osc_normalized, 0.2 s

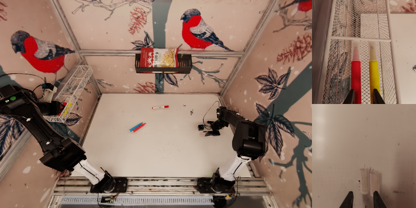R 317 -319 41, 1 32 -95, 99 10 5, 27. L 306 543 347, 64 -2 -77, 0 -100 2, 23. Camera -100 46 874, 64 0 -77, 0 -100 1

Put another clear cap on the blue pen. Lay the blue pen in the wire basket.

[0.000, 0.000, 0.000, 0.000, 0.000, 0.000, 0.42, -0.040, -0.050, 0.094, 0.056, -0.047, 0.000, 0.52]
